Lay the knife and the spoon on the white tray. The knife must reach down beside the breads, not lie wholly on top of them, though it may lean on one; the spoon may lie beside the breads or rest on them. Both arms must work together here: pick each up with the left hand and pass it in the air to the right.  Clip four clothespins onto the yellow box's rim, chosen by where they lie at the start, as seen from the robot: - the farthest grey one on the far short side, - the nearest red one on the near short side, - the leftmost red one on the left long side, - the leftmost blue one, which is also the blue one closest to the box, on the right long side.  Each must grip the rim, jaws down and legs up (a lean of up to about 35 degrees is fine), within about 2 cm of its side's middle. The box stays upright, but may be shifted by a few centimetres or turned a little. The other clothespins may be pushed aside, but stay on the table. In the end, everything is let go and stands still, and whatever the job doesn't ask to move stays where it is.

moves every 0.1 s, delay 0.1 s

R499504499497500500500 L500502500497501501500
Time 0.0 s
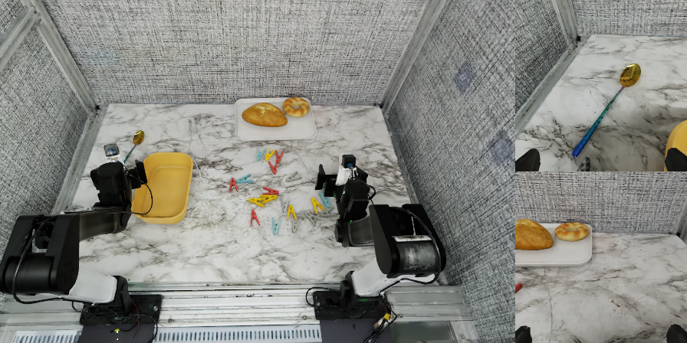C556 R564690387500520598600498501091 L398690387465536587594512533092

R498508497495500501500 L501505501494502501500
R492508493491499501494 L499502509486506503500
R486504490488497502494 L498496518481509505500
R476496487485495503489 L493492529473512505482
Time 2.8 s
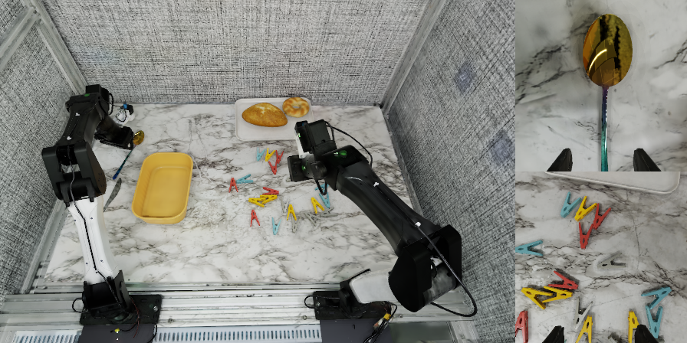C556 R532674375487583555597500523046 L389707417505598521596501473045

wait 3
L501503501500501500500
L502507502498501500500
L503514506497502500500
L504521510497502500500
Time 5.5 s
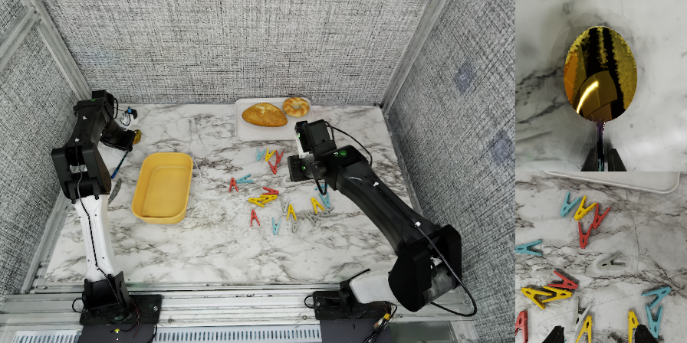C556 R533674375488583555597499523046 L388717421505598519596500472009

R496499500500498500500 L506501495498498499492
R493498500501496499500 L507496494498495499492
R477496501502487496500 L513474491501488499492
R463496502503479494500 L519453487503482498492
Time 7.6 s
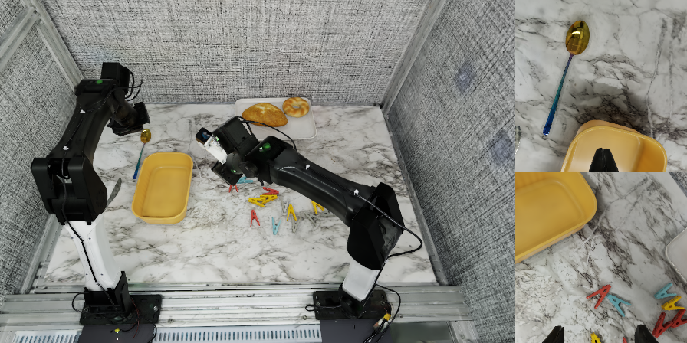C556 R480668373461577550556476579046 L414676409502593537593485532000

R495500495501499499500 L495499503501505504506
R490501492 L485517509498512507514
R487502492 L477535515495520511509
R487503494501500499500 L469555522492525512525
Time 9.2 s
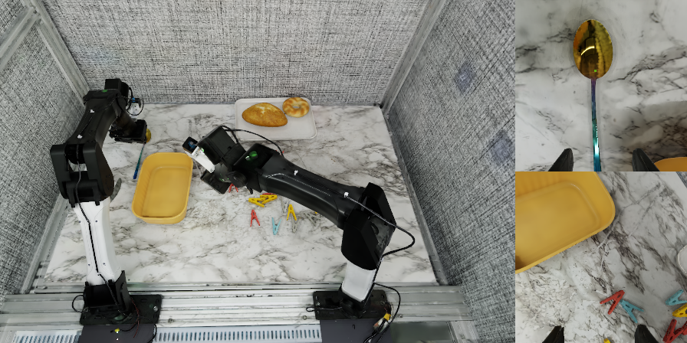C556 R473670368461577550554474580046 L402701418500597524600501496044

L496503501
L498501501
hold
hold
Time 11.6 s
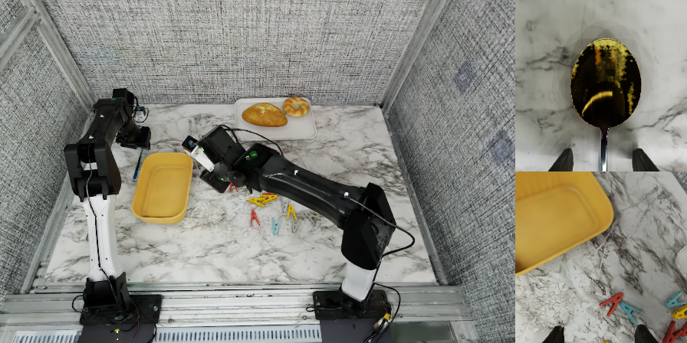C556 R472669368461577551554474580046 L400717423500598520600501496044

L500501498
L500501498
L500501498499499499460
L500501498499500499460
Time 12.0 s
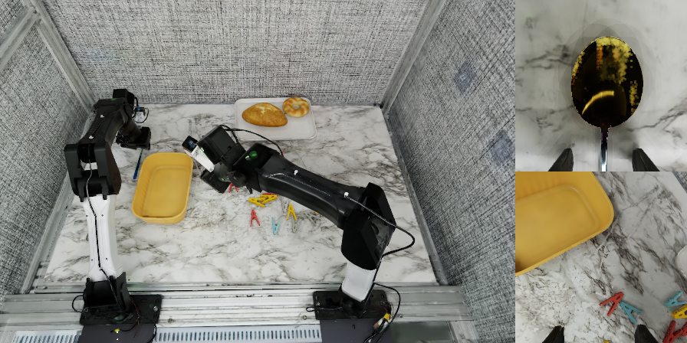C556 R473669368461577551554474580046 L400717423500598520600501497034

L501501498499500499477
L501501498499500500492
L500501498499500500492
L500501499499500500492
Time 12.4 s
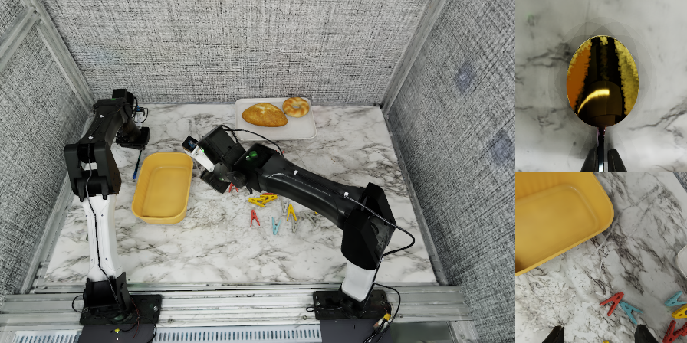C556 R473669368461577551554474580046 L400717423500598520600500498009

L500496499500498500492
L500492500502496500492
L500471500505491499492
L500450499509487499492
L501427498513483498492
L502405501519480498492
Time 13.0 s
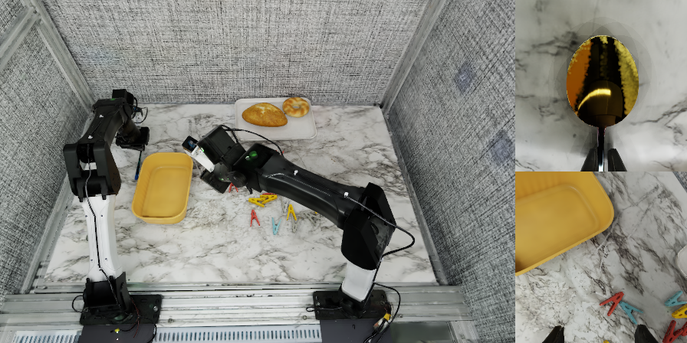C556 R473669368461577551554474580046 L400715421500598519600499506009

L507395502522478498492
L512400498521477497492
L518416491518476494492
L526430485515477492492
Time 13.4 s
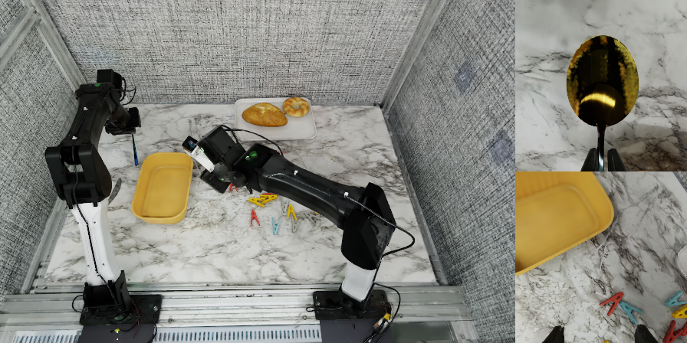C556 R473669368461577551554474580046 L399692421497594533597495525009

L533441479512477491492
L536443477512476490492
L541447473511475488492
L544450469511474487492
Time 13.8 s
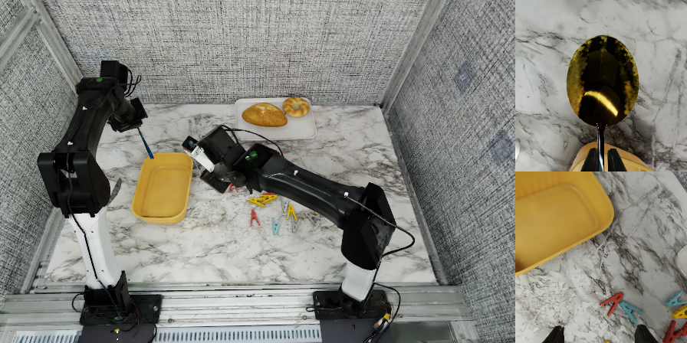C556 R473669368461577551554474580046 L410677415496592539587483547009

L548459464509475487492
L550467461507476486492
L548481462504477488492
L544492465501479489492
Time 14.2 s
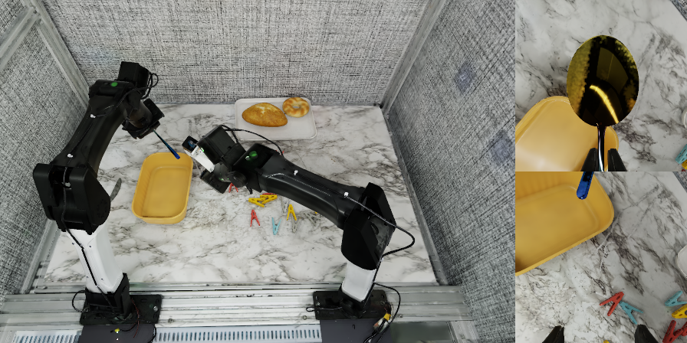C556 R473669368461577551554474580046 L427670403499591541572473564009

L535506471498481493492
L528515476496483495492
L517516483497486498492
L511516489497489500492
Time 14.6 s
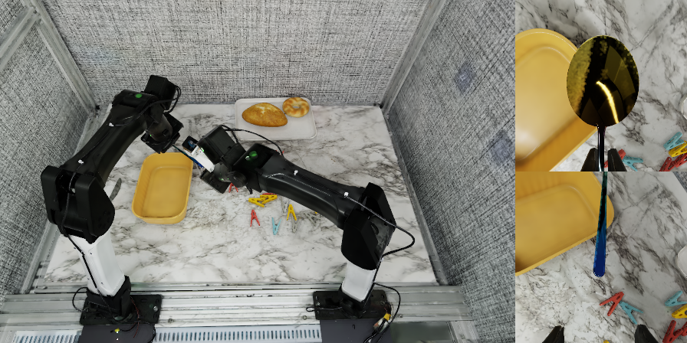C556 R473669368461577551554474580046 L440676394500594533559474576009

L505509495499493501492
L503506498500496502492
L501503499
hold
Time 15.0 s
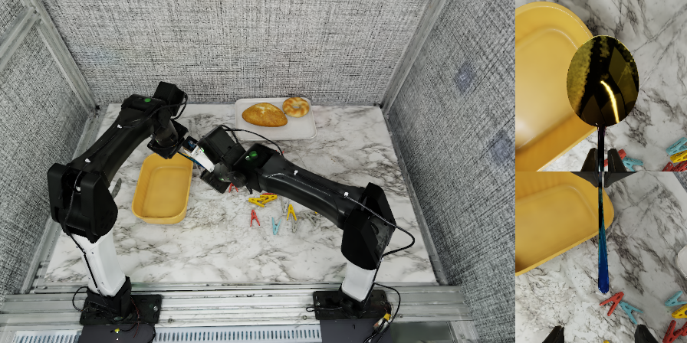C556 R473669368461577551554474580046 L442680392498596529553476581009

hold
L501498499502501502492
L501499499502501502492
L501498499
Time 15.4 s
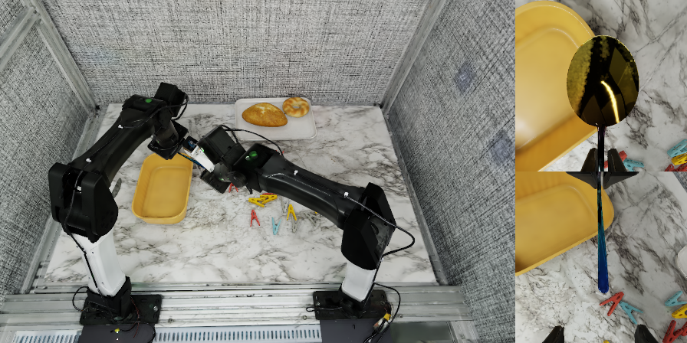C556 R473669368461577551554474580046 L442681392497596529553477582009

L501496501
L501493502503500500492
L501493502503500500492
L500494501
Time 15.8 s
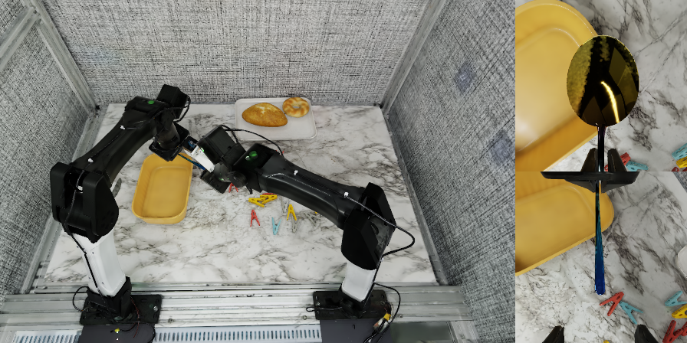C556 R473669368461577551554474580046 L442682391496596529553478582009

L500494501
L500494500
L500495499
L500495499
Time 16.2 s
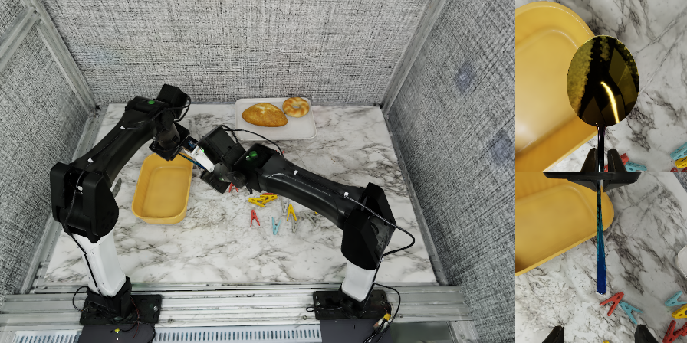C556 R473669368461577551554474580046 L442681392496595530553477581009

L500497500
hold
hold
hold
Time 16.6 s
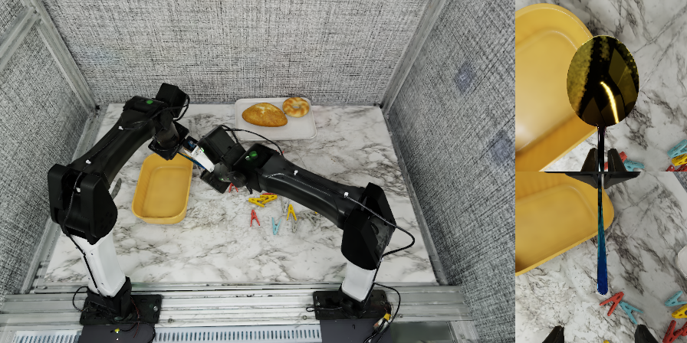C556 R473669368461577551554474580046 L442680392496595531553476581009

R498502503500499500500
R496503505
R492510510501498500500
R489517516
R486524520501498500500
R486529521
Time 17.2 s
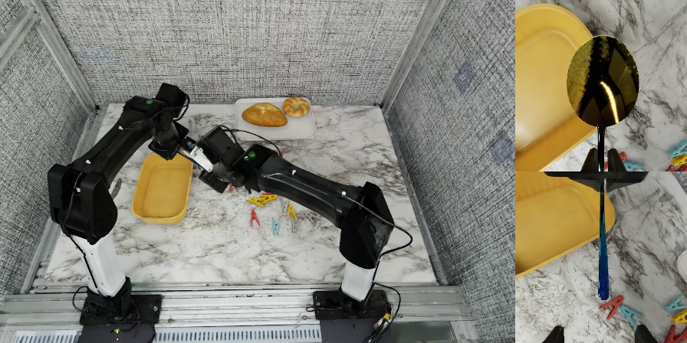C556 R471671369460576551552473581046 L442680392496595531553476581009

R489526520500498500500
R492522520
R494517515
R496514512
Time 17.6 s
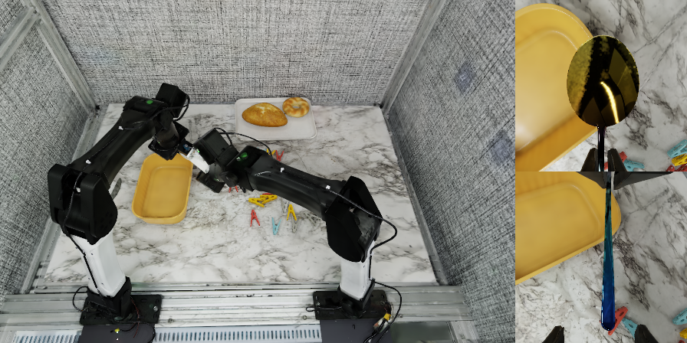C556 R468677372460577550550473582046 L442680392496595531553476581009

R498511509
R498509508
R499509508
R500510508
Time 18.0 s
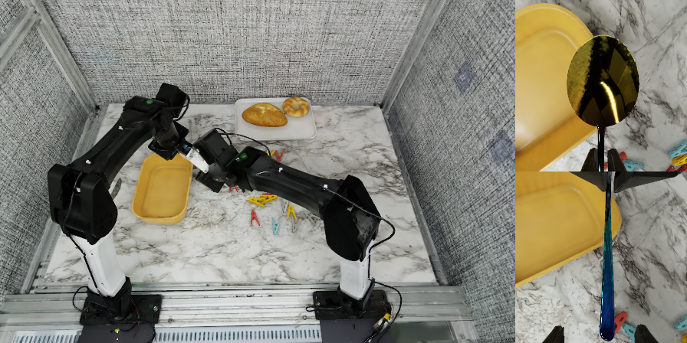C556 R467678373459576550550473582046 L442680392496595531553476581009

R500510507
R500509506
R500506503499501499460
R499501501500500499460
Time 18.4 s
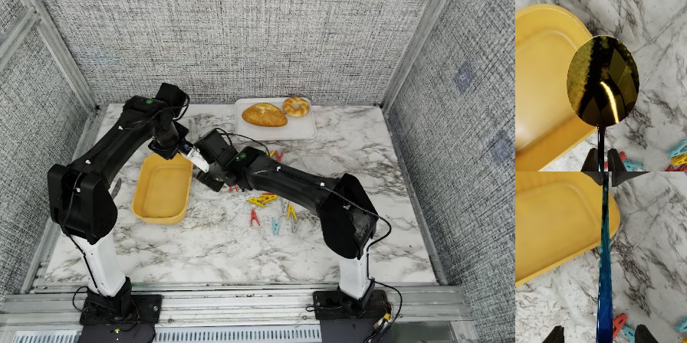C556 R467681375460577550550473582035 L442680392496595531553476581009

R499499501500500500476
R499498500500500500491
R499498500500500500491
R499498500500500500491
R499498500
R499498500
R499498500
R499498500
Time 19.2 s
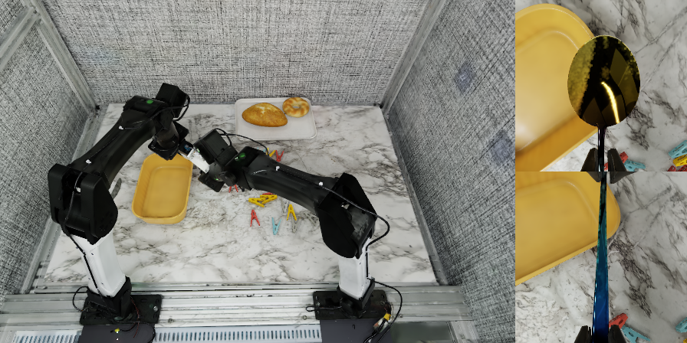C556 R467681375460577550550473582010 L442680392496595530553477581009

R499497500
R499497500
R500498501
R500498501
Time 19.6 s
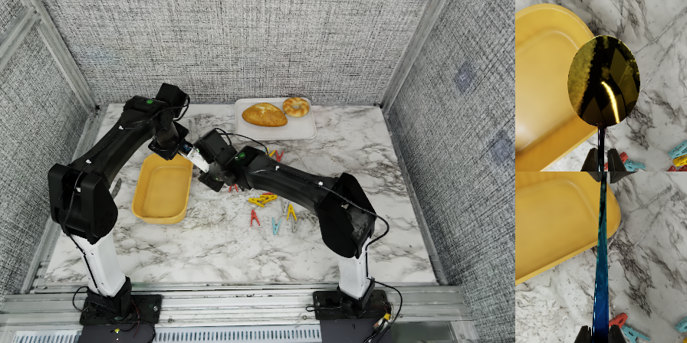C556 R467681375460577549550473582010 L442680392496595530553477581009

R500498501
R499498500
hold
R500498500
R500498501
R500498500
hold
hold
hold
R500498500
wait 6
L500500499500500500537
L500500499500500500537
L500500499500500500526
L498501496
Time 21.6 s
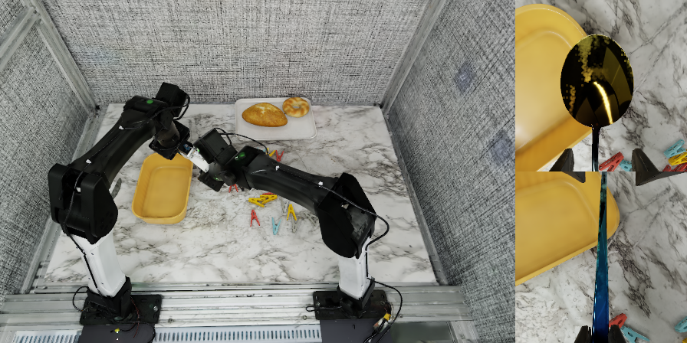C556 R467681376460577550550473582010 L442680393497595532553474581043

L498501495
L498502495
L498502495
L496500493497501501500
L495498491496501502500
L492485494496503502500
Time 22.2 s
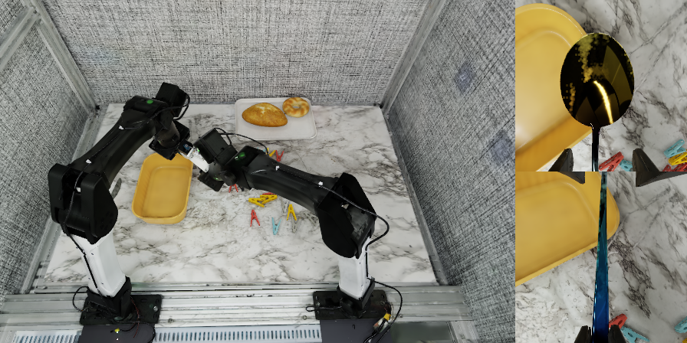C556 R467681376460577550550473582011 L442680392497595531553475581044

L490471498497505502500
R502500501500498499491 L479470498498517506500
R504501503500497498491 L466481493496528510500
R514504512501493496491 L449506478492539516500
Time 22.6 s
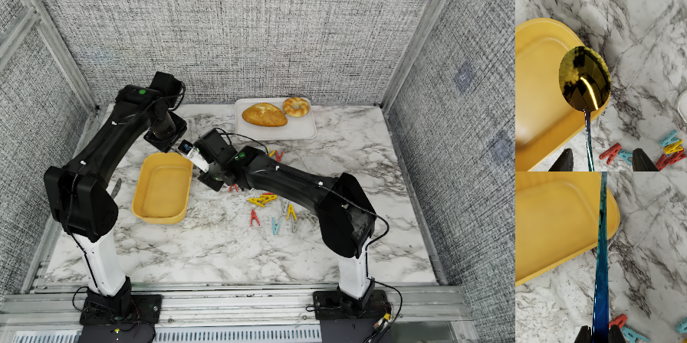C556 R467681376460577550550473582010 L440672393497595532560476577044

R525506524501490494491 L441514469492548517500
R541510538502487493491 L438519462493552517500
R549513546503485492491 L440515465496554514500
R552516548503483492491 L442516470498552513500
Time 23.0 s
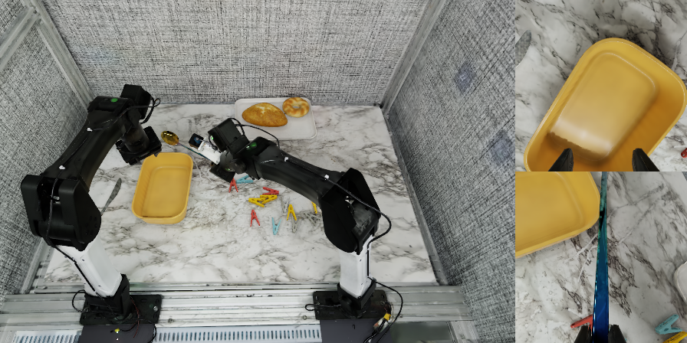C556 R476682385460578548544470585010 L420679381494598520586496550044

R549518548504481492491 L444518472499551511500
R546522547504479493491 L446522474498547510500
R543525549504478494491 L449524475498543508500
R542526551506478495491 L454526478497537506500
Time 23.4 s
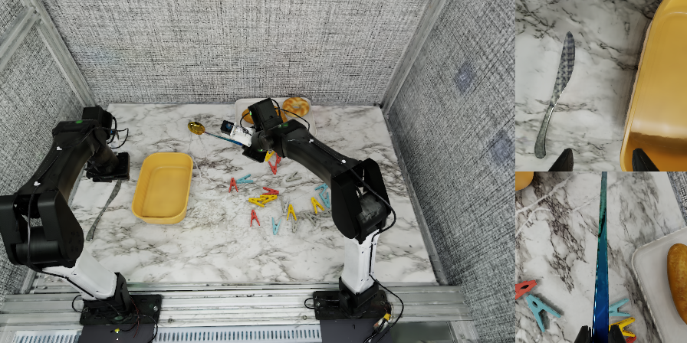C556 R496684402460578547532463587010 L401688369493599514599506511044

R543523552507478496491 L458528480496533503500
R543522552509477497491 L465527484496527501500
R542521552511476497491 L470528486495522499500
R543524550512476497491 L480527489495517498500
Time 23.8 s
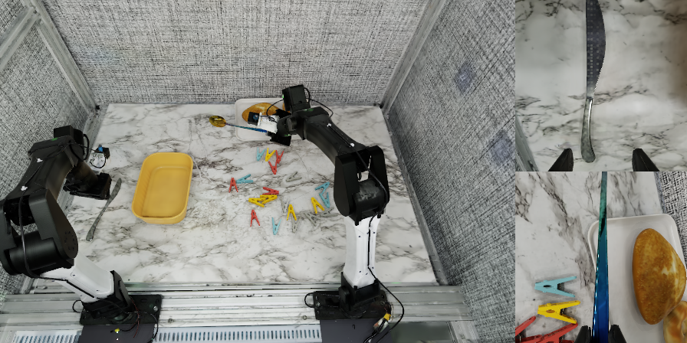C556 R514688421456575548517454587011 L387696360493599509599508486044

R543526549513477497491 L486525491495513497500
R538529543511480498491 L493517494497509497500
R533532536509484499491 L496511497499505497500
R520533523504488500491 L500507498499503497500
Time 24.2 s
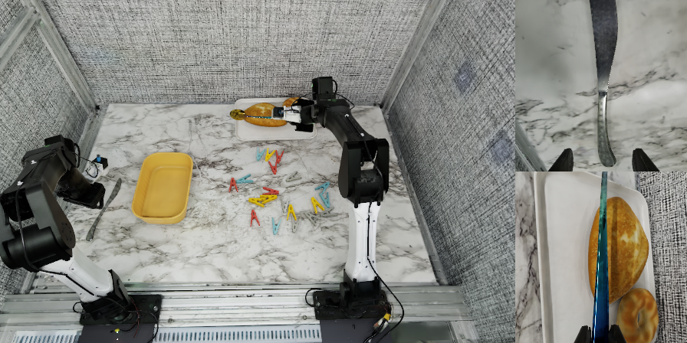C556 R531692439451570553502441580011 L382702358495600504597506475044

R510533514501491501491 L501506498499502497500
R501527506498494501491 L502505498499502497500
R496523502497495502491 L502504498
R495519500497496502491 L501504499
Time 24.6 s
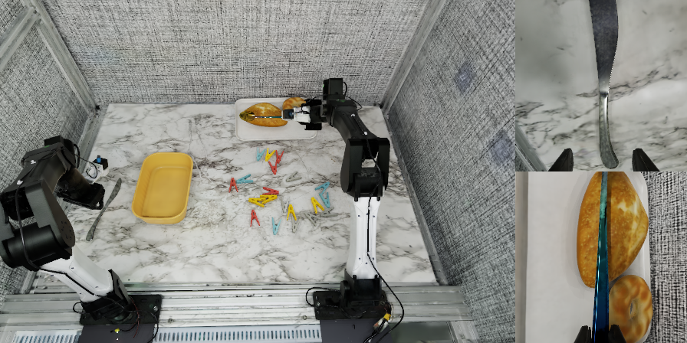C556 R538697445449568553497437577011 L381703358496600504596505474044

R495518499496497502491 L501504499
R495520499496497502491 L501503499
R496520499496497502491 L501502499
R496521498495498502491
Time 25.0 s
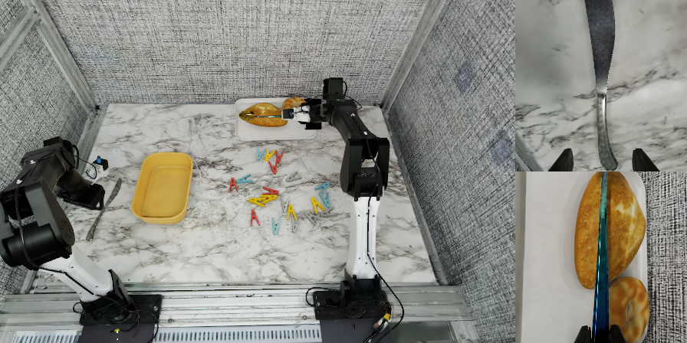C556 R537697445448567553496436577011 L381704357498600504596503473044

R497519497495498502491
R498513497496499501491
R499504498
R499498499
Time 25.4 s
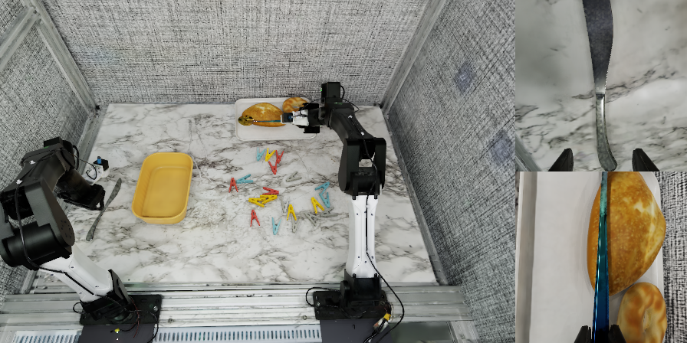C556 R536702445447568550496439579010 L382704357498600504596503473044

R500497499
hold
hold
hold
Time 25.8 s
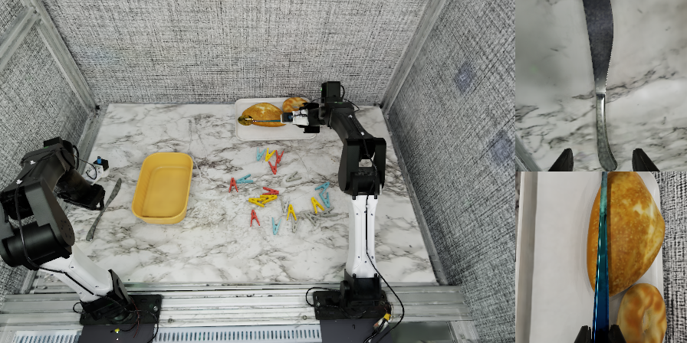C556 R536702445446568550496439579011 L382704357498600504596503473044

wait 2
L500502502500498500500
L501504505
L502512511498496500500
L502517517497494499500
L502519521497494499500
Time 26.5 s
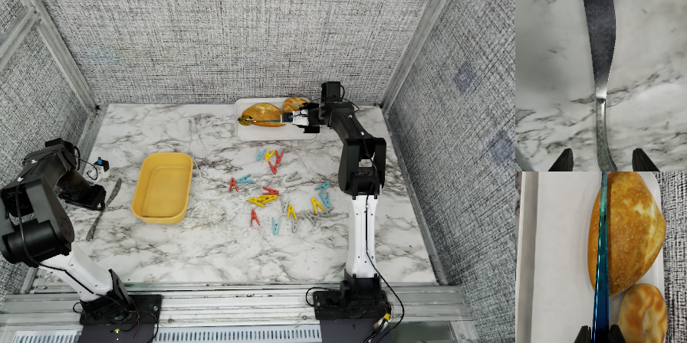C556 R536702445446568549496439579011 L382707358499600502597501475044

L501516525500495501500
L500512523502496502500
L500511520503496502500
L499508516502497502500
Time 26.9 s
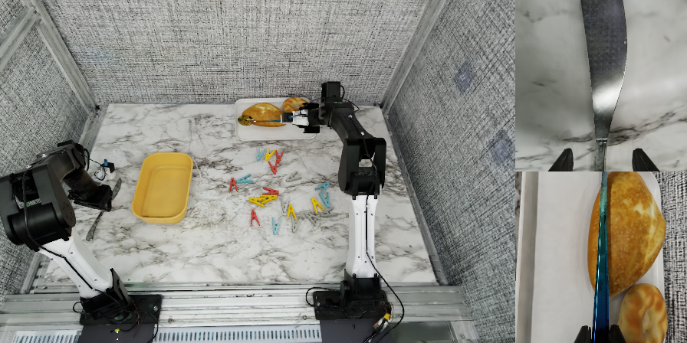C556 R536702445446568549496439579011 L382714361501600497598498478044

L499507513502498502500
L500503510
L500503508
R500498500 L500503507
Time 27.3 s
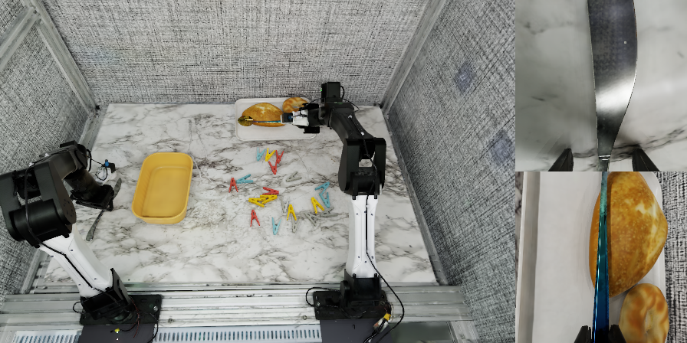C556 R536702444446569549496440580011 L382717362501600497598498481044

R500498501 L500503507
R500497501 L500503507
R500497501 L500503507
R500497501 L500503507
R500497501 L500503507
R501497501 L500503507
R501497501 L500503507
R500497501 L500503507
R500497501 L500503507
R500497501 L500503507
R501497501 L500503507
R501497501 L500503507
R500497501 L500503507
R500497501 L500503507
R500497501 L500503507
R501498501 L500503507
L500503507
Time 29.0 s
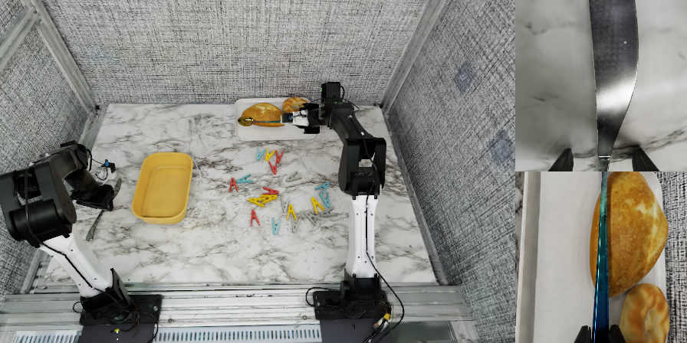C556 R536702444446569549496440580011 L382717362501600497598499481044

L500503507
L500503507
R500501500 L500503507
R500503500499500500491 L500503507
R500511500497500500491 L500503507
R500518500496500500491 L500503507
R500526500495500500491 L500503507
R500536499493500500491 L500503507
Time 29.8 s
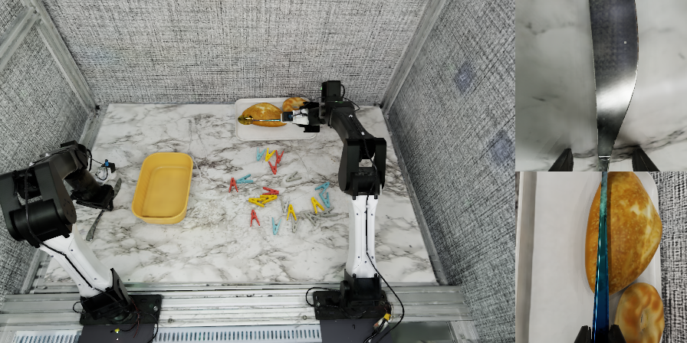C556 R536701445446568550496439579011 L382717362501600497598499481044

R500540498493500500491 L500503507
R500544497493500500491 L500503507
R500542496492499500491 L500503507
R500540496493499500491 L500503507
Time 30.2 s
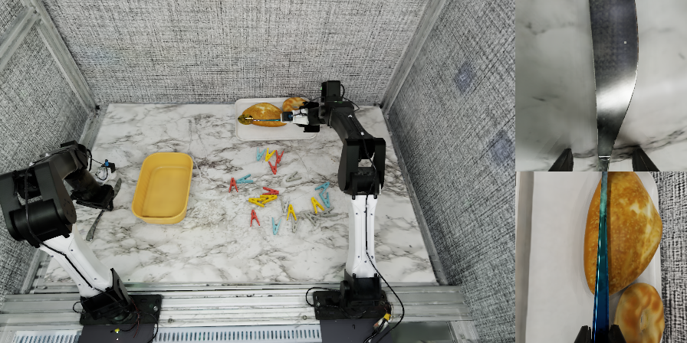C556 R536702445446568550496439579011 L382717362501600497598499481044

R499539495493499500491 L500503507501501501460
R499536495493499500491 L500503507501501501460
R499535495494499500491 L503503505500501500477
R499534495494499500491 L504503502499501499491
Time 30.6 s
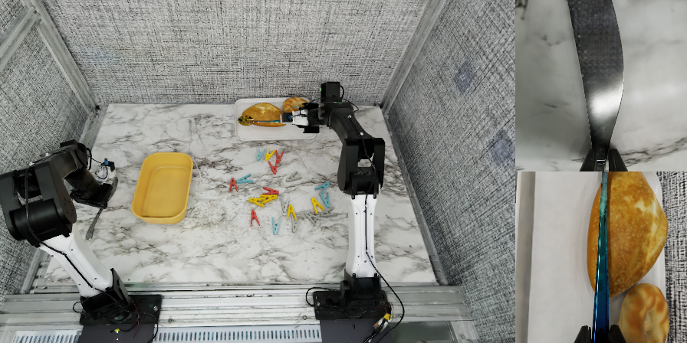C556 R536703445446569549496440580011 L381717364499600499598501481010

R499531495494499500491 L504503500499501499491
R499522496496499500491 L503503499499500499491
R499510498498500500515 L505498499500498499491
R499501499500500501515 L507494500501496499491
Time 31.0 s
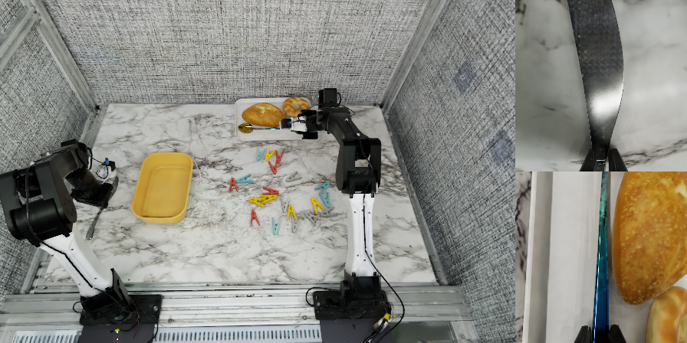C556 R536712444447571545495444583011 L381717364499600499598501481010

R499498499500500501512 L514475502506491500491
R500498499 L520455505512486501491
R499496497 L525432508519482502491
R500495496498500501500 L525415510525480502491
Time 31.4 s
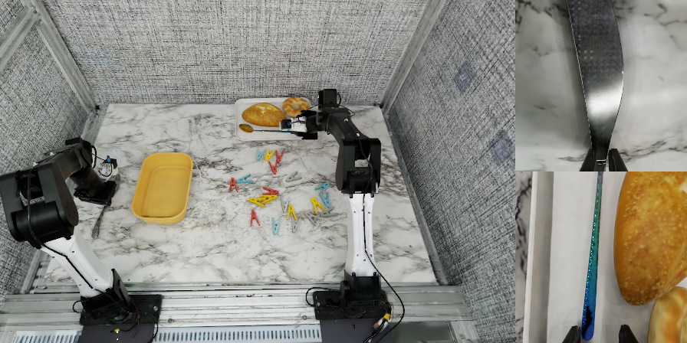C556 R536712444447571545495444583024 L386713366498600503599502487010

R500484493497502501500 L527414509525478499491
R501471491496503501500 L529421506523477495491
R493457482493508501500 L533431507519475491491
R486442474491513501500 L535433511518474488491
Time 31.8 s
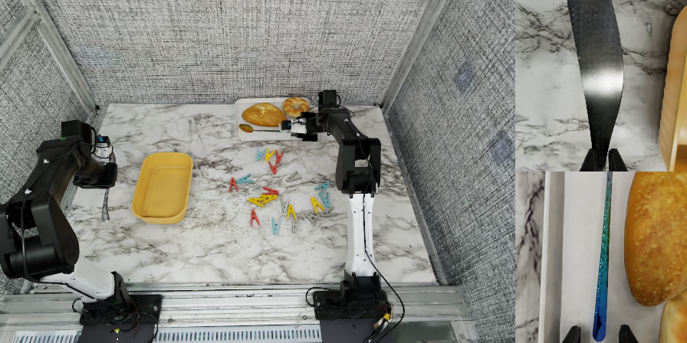C556 R536713442447573542496448585024 L395690370495596526600504506010

R474434462490519500505 L540437513515472485491
R460437451488522500505 L542441513513471482491
R452448443488523500506 L546450513508469479491
R453457441488524500500 L548457513504467477491
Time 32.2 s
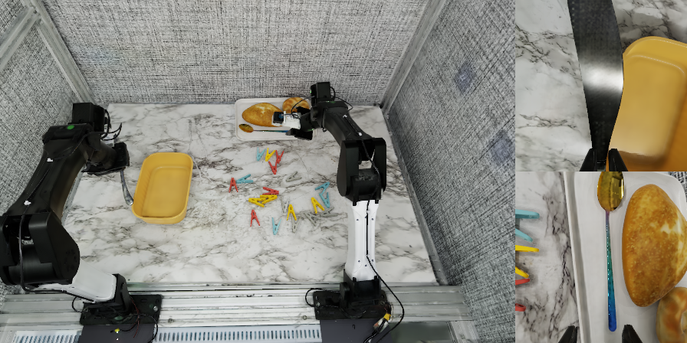C556 R527697430452577541509458590029 L408676376500593537595489528010

R459463442489526500506 L550472514498466476491
R463462444492527501500 L551486514493466477491
R463460445495526502505 L549500512489468480491
R463458445497526503500 L547505512487469483491
